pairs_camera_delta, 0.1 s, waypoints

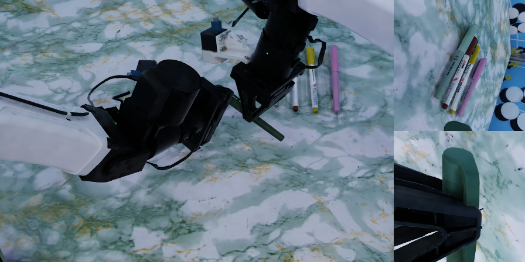R 83 -29 722, -22 67 71, 63 -45 63, 10. L 41 -52 736, 59 -32 74, 33 -74 -59, 16. Camera 707, 0 -50 -87

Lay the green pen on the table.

R: position x=+1 y=-3 z=+1 rotation rx=+0.1 ry=+0.7 rz=+0.3 grip=-10 | L: position x=+3 y=+0 z=+2 rotation rx=-0.3 ry=+0.1 rz=+0.7 grip=-16
